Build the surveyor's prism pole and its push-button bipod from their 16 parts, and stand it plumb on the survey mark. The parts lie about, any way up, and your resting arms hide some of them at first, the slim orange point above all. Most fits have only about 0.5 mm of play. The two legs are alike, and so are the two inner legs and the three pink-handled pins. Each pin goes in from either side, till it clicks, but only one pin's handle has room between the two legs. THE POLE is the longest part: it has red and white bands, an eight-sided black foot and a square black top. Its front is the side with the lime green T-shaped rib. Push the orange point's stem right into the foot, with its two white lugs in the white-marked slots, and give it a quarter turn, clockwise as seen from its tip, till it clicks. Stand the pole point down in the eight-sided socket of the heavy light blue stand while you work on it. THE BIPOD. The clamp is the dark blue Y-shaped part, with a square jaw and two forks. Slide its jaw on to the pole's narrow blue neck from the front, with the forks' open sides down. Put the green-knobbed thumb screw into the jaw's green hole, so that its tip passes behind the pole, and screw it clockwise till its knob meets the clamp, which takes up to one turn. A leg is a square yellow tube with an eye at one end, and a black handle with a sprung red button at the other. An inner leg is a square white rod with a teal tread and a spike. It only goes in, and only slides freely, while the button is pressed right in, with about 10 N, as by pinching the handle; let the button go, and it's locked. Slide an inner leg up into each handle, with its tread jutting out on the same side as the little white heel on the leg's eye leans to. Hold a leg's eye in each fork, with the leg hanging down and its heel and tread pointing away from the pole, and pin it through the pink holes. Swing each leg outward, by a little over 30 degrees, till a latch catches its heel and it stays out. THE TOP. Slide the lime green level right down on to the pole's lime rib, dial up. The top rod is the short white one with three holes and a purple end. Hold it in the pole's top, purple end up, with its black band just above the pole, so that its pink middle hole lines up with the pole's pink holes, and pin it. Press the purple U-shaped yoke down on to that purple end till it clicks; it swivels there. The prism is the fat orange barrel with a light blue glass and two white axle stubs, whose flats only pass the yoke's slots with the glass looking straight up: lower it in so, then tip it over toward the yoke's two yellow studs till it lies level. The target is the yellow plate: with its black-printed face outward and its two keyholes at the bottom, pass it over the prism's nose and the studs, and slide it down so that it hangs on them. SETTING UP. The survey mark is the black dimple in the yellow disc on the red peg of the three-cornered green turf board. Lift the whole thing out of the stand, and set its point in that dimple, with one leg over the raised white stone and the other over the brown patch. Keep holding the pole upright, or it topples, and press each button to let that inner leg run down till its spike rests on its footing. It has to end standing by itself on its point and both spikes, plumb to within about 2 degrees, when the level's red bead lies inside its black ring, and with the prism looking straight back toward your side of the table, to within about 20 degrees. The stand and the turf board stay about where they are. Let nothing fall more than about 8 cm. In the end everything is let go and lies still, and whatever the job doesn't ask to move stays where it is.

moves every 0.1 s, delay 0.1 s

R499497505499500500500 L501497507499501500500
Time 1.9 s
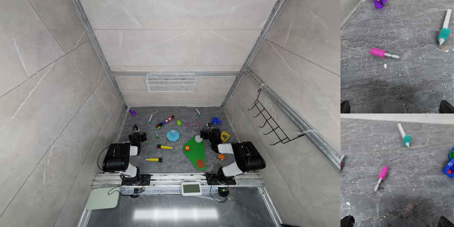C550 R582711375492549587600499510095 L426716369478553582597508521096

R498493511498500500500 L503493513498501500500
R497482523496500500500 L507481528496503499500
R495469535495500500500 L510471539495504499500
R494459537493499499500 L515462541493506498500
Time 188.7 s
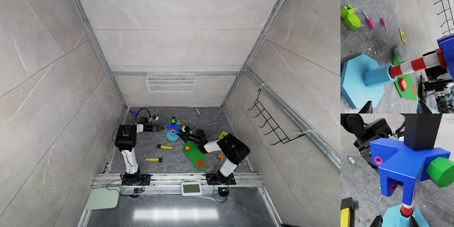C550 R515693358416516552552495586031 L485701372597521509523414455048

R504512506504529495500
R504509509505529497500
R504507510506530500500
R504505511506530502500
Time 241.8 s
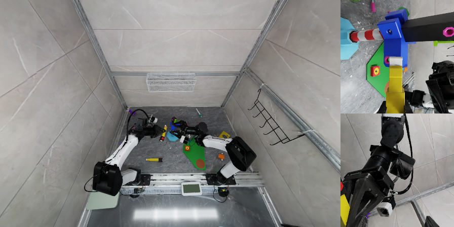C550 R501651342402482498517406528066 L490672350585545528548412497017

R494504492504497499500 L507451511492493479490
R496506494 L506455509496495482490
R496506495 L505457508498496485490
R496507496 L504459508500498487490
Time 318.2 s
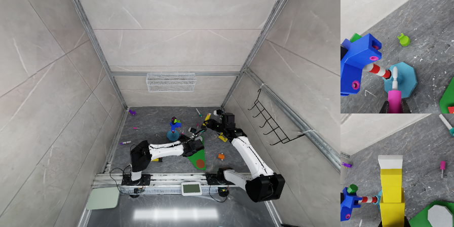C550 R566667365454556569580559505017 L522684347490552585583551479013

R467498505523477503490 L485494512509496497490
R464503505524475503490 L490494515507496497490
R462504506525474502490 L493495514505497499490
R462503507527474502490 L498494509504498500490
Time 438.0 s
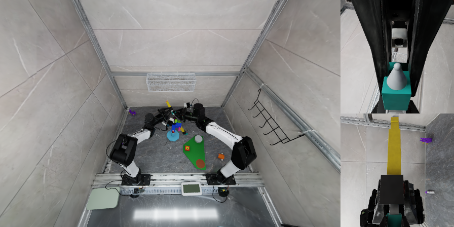C550 R505649376410517540519598500016 L503649385579481559522598502027

L494499504499497499490
L495500504
L495500504
L496500503
L497500502
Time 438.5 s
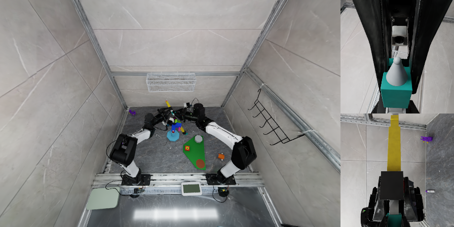C550 R505649375410517539519598500016 L502648386578481560522597502027

R502501501
R502502501
R502502502
R502502502
R500501502500501500490
R499501502500500500490
R498501504
R498501505
R498501505
R498500505
R498501504
R497500504
R497500504
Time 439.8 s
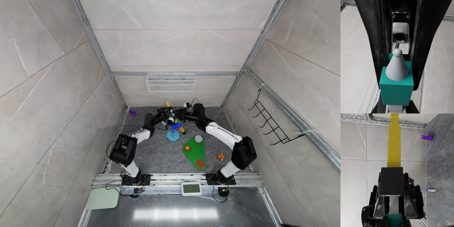C550 R505649375409517539518598500016 L501649386577481560523597502027

R498501505
R498501505
R498500505
R497500504
R498501503
R499501503
R499501504
R498501506
R498501505
R497501505
R497501505
R497501505
R497501505
R497501505
R497501505
R497501505
R498500502
R500500500
R499500501
R499499501
R498499503500500499490
R498499505
R497499507
R496498509
R495498511
R494499513
R495499513 L502500498
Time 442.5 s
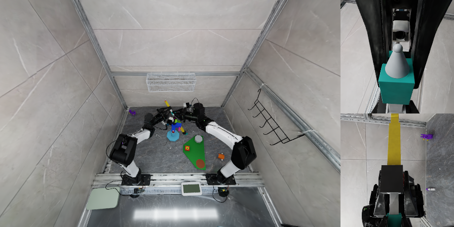C550 R504649375409517538519598499016 L501649387576481562524597501027

R496499513 L504500497
R497500512 L505500497
R497499512 L505500496
R497499511 L505500496
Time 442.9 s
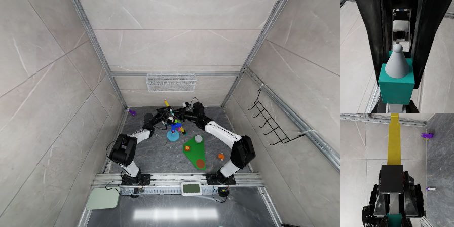C550 R504649376409518537518598499016 L500648387576481563524597501027

R497500511 L505500496
R497500511 L505500497
R498500511502502499490 L505500496501503501490
R499500510502503499490 L506501495501503501490
R500500507501503499490 L506500495501503501490
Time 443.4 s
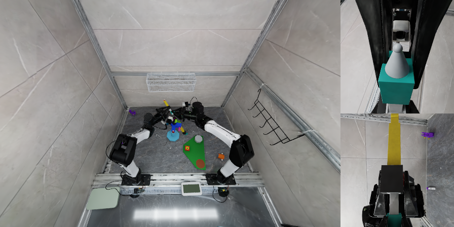C550 R503648377408518535519598499016 L499648388574481564524597502027

R501500506501503499490 L506500495501504501490
R502500506501504499490 L506500495501504501490
R502500506501504500490 L506500495501504501490
R502500506501504500490 L506500495501504501490
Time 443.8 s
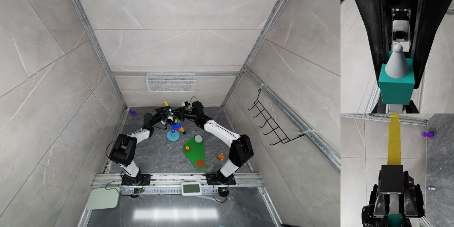C550 R503648377408518535519598500016 L498648388574481564524597502027

R502500506501504500490 L506500495501504501490
R502500506501503500490 L505500496501503501490
R501498504 L505500496501503501490
R501497502501501501490 L505500496501503501490
R500496500 L505500496500503500490
R500494497501499502490 L504500497
R498493492500496502490 L498499502
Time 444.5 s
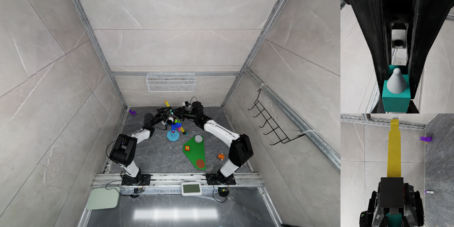C550 R503649379410519540520598500016 L501649386578481560523597501027

R497492490500494502490 L494499504
R497492490500494502490 L495499504
R497492490500494502490 L495499504
R497492489500494502490 L496499504
R497492489500494502490 L496499503
R498493490500495502490 L498499503
R498493491500495502490 L498500502
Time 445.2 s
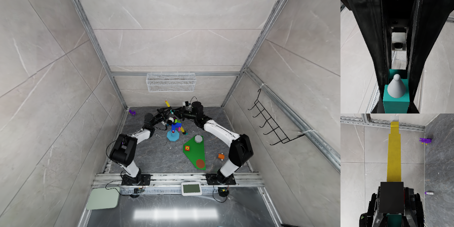C550 R503649379410519539520598500016 L501648386578481560523597501027

R498494491500495502490 L498500502
R498494491500496502490 L498500502
R498495492500496502490 L498501502
R499495493500497502490 L498501502
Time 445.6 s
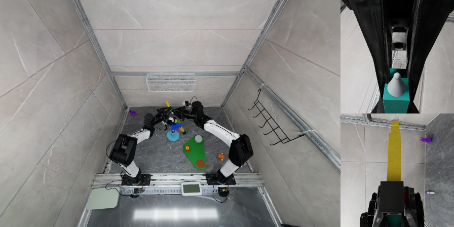C550 R503649379410518539520598500016 L501648386577480560524597501027

R499495494500497501490 L499501502
R499496494500497501490 L499501502
R499496494500497501490 L499501502
R500496494 L499501502
R499496494 L499501502
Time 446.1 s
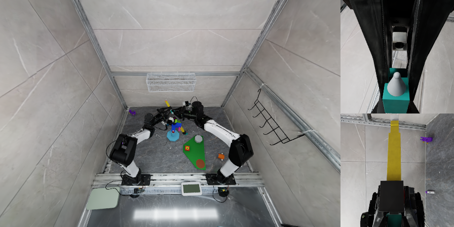C550 R503649379409518538520598500016 L501648386577480560524597501027

R499496495 L499501502
R499497495 L498501502
R500496497501499501490 L499502502
R501497499 L499501502
R502497501502501501490 L499501501
R503496503502502500490 L499501502
R502497502 L499502502
R502497502 L499502502
R502497502 L499502502
R502497502 L499502501
R502497502 L499502501
R501497502 L499501501
R501497502 L499502501
R502497502 L499502501
R502498503 L499502501
R501498502 L499502501
R501498502 L499502501
R501498502 L499503501
R502498503 L499503501
R501499502 L499503501
R501499502 L499503501
R501498502 L499502501
R501499503 L500503501
R501499502 L500503501
R501499502 L501503500
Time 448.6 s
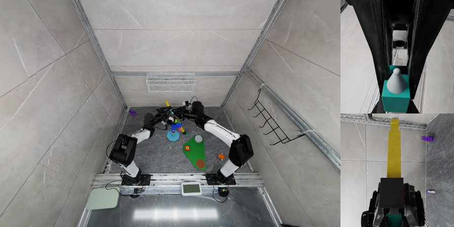C550 R503648378409518537519598501016 L500647387576480561524597503027

R502500504 L503503498
R502500505 L504503498
R502500505 L504503498
R502500504 L504503498
R501500504 L504503498
R501500504 L504503498
R501502503 L503503499
R501504504499501500490 L502503499
R501507504498502500490 L501503500
R501509504498502499490 L501502500
R501508504 L501502500
R500507504
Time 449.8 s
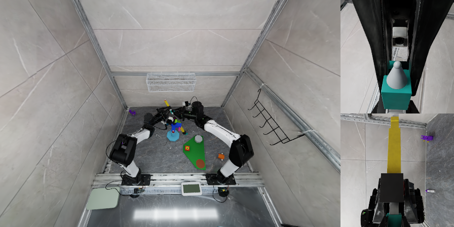C550 R503648378409518538520598500016 L500648387576480562524597502027

R500507503
R500506504
R500507504
R500507503
R501507503
R500506503
R500505503
R500505503
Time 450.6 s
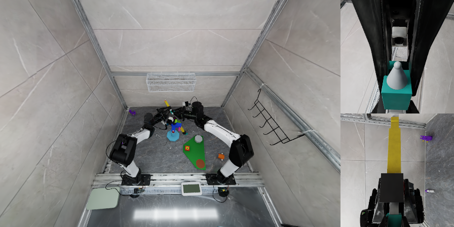C550 R503649378409518538520598500016 L500648387576481562523597501027

R500504503
R500505503
R500504503
R500504503
R500504503
R500504503
R500504503
R500504503
R500504503
R500504503
R501504502
R501504502
R501504502
R500503502
R501503502
R501503502
R501502502 L500498499
R501502501 L500498499
R502501499 L500498499
R503499497 L500498499
R502499497500500500521 L500498499
R502499497500500500521 L500498498
R502499496500499500517 L500498498
R497499488498494500500
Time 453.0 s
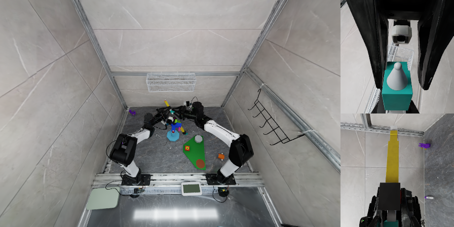C550 R505649382413518546520598500035 L500648387576480562525597500027

R493499483498491500500
R493499482498491500500
R494499482498492500500 L500500500
R498499484498493500500 L500501501500499502490
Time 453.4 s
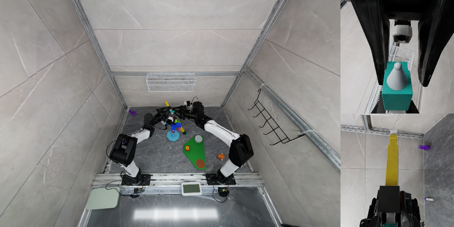C550 R505649381412518544520598500035 L500648387576480562525597500027

R504497486498495500500
R509493485499496501500
R515490482500496501500
R521488482500496501500
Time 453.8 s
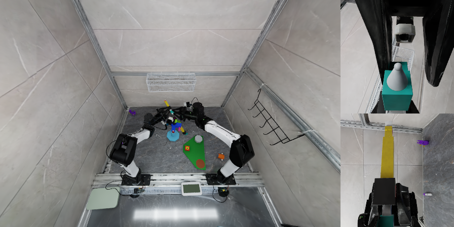C550 R506650378411519541520598499035 L500648387576480562524597501027

R530486480497497500500
R535485476494496500500
R527489477494496500500 L500498500
R526491474491495501516 L500492496500502500490
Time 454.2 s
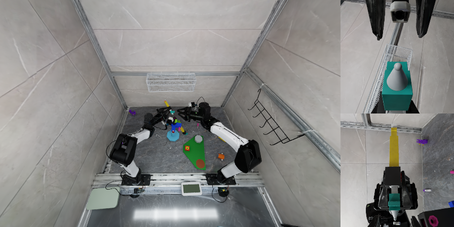C550 R517645374411519542520598497035 L500650387576482562523597500027

R527495471487494501516 L500486492501504500490
R531497470484494501509 L500482490501505501490
R531495463483493503500 L504477478501511501490
R526495455483490504500 L507476467500515501490
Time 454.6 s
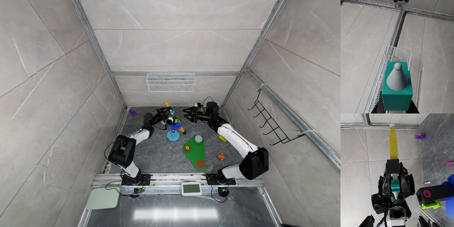C550 R527643369410522539519598489050 L500647385578484560522598498027

R517499458484490505500 L508478467500515501490
R508503457486487506500 L510486462499516500490
R500507456488485507500 L514498460496518501490
R497508453490484507500 L517507455494519501490
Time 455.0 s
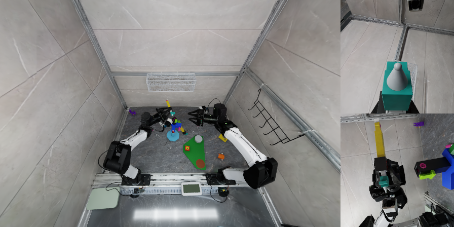C550 R531643358407521529516597481050 L502639374585482549522598499027

R497502465493487506500 L515510466494515501490
R496497466496487507500 L514509465494515501490
R494497465498486508500 L514508463495516501490
R493501459498485508500 L517509455494518501490
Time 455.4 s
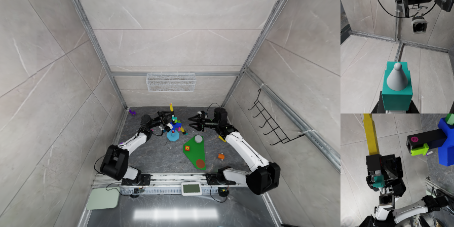C550 R531645350404518520513597478050 L506640365591484539520598494027

R495497468499487506500 L513507465495514501490
R494493474500489505500 L513506464495514501490
R495493479500490505500 L513508463495515501490
R496497478499490504500 L516511456494518502490
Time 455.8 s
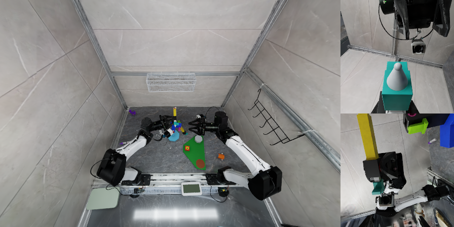C550 R530646343402513512511597479050 L510640353595484526519598490027

R497498481498492503500 L512510466494514502490
R497496486498494503500 L510508469495513502490
R498496489498495502500 L509508472494512502490
R498497491498495502500 L510510471494512502490
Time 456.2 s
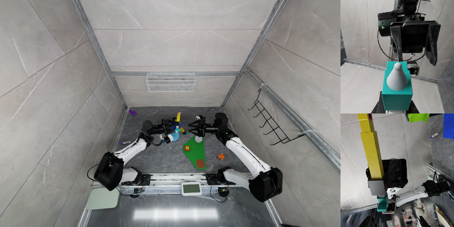C550 R530646340401511508509597479050 L514640341598485512517598486027

R498497491498495501500 L509510474494511503490
R498498492498496501500 L507510478494509503490
R498498493498497501500 L506509484495507503490
R499499495 L505510487495506503490
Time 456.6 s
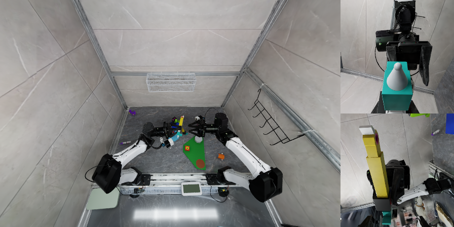C550 R529645339401510506509597479050 L516640335599485505515598484027

R500499497 L505511489495506503490
L504511489495506503490
L504510488495506502490
L504510488495506502490
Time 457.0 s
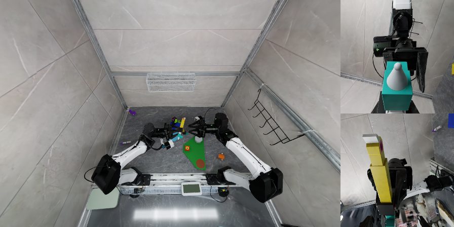C550 R529645337401510504509597478050 L518641332599486501514598483027

L503509489495505502490
L502507492496504502490
L501506495496503502490
L501507496496503502490
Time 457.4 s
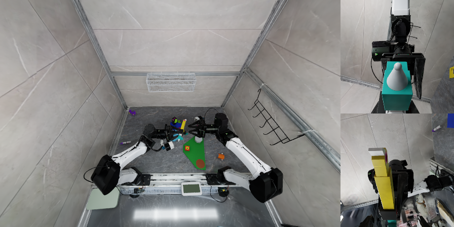C550 R529645337401510504509597477050 L518641329599486499513597482027

L502509497496503502490
L502508497496503502490
L502508498496502502490
L501506500497501502490
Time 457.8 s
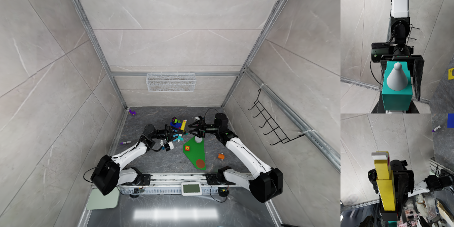C550 R529645337401510504509597477050 L518642328599487497512597480027

L501506501
L501504501
L501503501
L501502501
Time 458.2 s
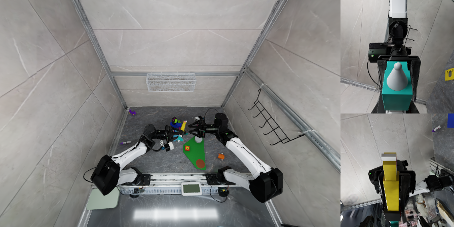C550 R529645337401510504509597477050 L518643328599488497511597478027

hold
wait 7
R497500500
R495500500
R490500500
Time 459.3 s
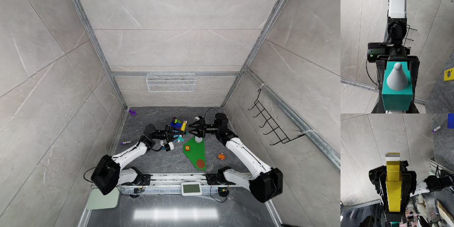C550 R529645337401510504509597478050 L519643328599488497511597478027

R486501500
R483501501
R484502503
R488503505
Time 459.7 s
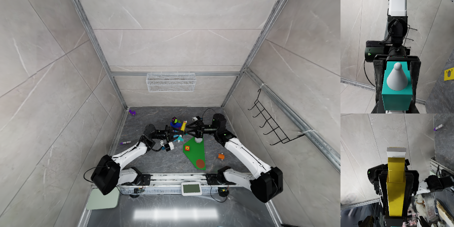C550 R524644336401510503509597479050 L519643328599488497511597478027

R490503506
R490503506
R489503505
R491503505
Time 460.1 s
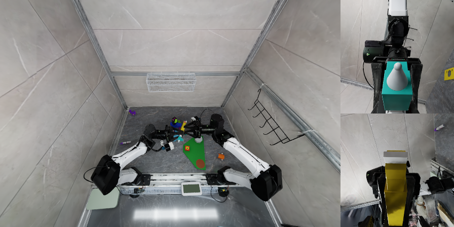C550 R521645336401510504509597479050 L519643328599488497511597478027

R491502504
R491501504
R492501504
R495501504
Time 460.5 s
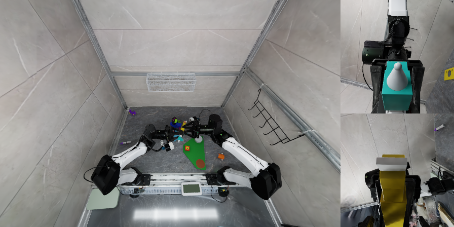C550 R519645336401510504509597479050 L519643329599488497511597478027

R497500505
R498499504
R498499503
R498500503
R498499503
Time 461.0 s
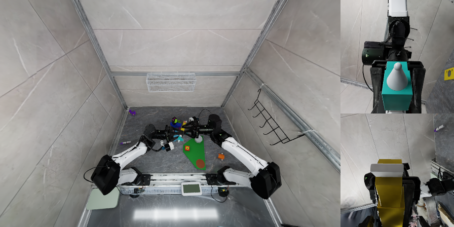C550 R519646337401510504509597478050 L519643329599488497511597478027

R498498502
R499497501
R499496500
R500496500
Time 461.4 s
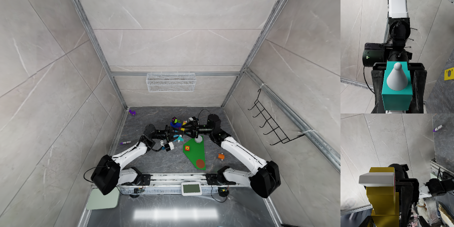C550 R519646337401511504509597477050 L519643329599488497511597478027

R500496500
R500496500
R500497500
hold
hold
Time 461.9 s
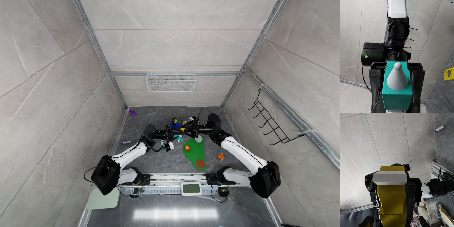C550 R518645337401510505509597478050 L519643329599488497511597478027

hold
R500500500500500500460
R500500500500500500460
R500500500500500500467
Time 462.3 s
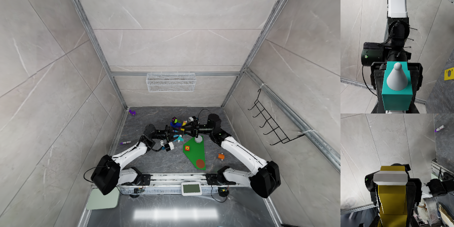C550 R518646337401510504509597477017 L519643329599488497511597478027

R500500500500500500483
R500500500500500500484
R500500500500500500484
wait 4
L499499500
L498499500
L498499500500500500540
L498499500500500500540
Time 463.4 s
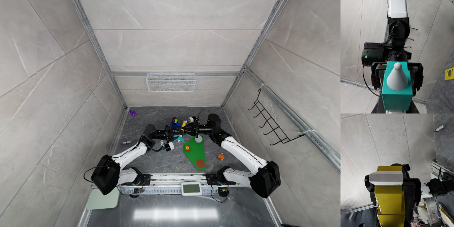C550 R518646337401510504509597477017 L519643329599488497511597478030

L498499500500500500534
L498499500
L498499500
L498499500
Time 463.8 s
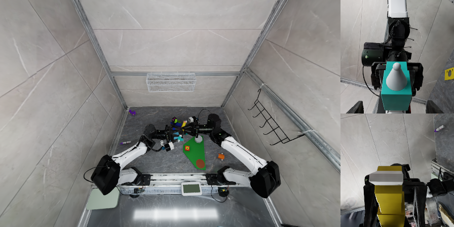C550 R518646337401510504509597477017 L519643329599488497511597478067

L498499499
L499499499
L497499499
L496499499
L491500499
L487501500
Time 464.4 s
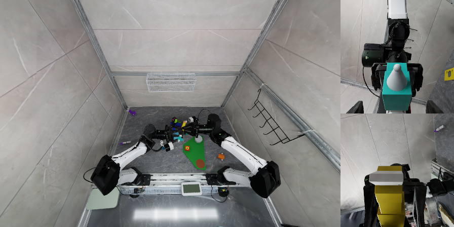C550 R518646337401510505509597477017 L518643328599488497511597478067

L480503501
L476503500
L472507503498498501500
L470510505497497503500
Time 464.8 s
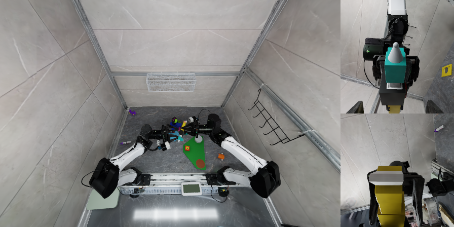C550 R518646337401510505509597477017 L511645330599489500510597476067

L471516511493494505467
L473524517488491507467
L483524513489493507482
L483528516487492508500
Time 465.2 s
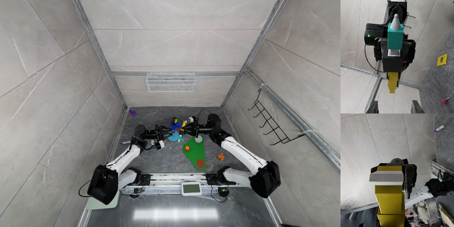C550 R518646337401510505509597477017 L502648334599493508509596472035

L481531519486491509500
L483527517488492508500
L482528517487491508500
L481528519487491509500
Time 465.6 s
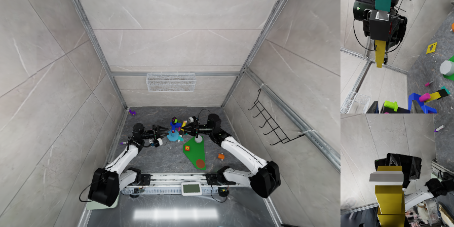C550 R518646337401510505509597477017 L496657340598503518505591459035

L483522518490491508500
L481522520489491509500
L480525522488491510500
L482522520489492508500
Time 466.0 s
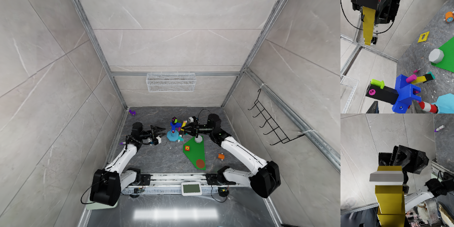C550 R518646337401510505509597477017 L491663344596512526503587450035

L481526520488492509500
L479529520486492510500
L481522519489493509500
L480525520487493509500
